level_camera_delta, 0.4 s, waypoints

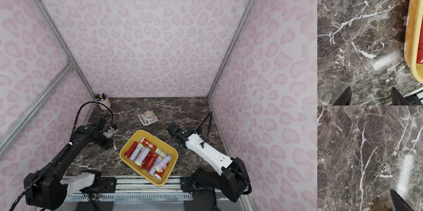R 178 772 315, 30 90 31, 84 -10 -54, 55. L -324 772 307, 11 98 15, 84 -1 -54, 54. Camera 898, 0 77 63, 100 0 0

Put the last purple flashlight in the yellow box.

R507499496500499497501 L500500500500500500501
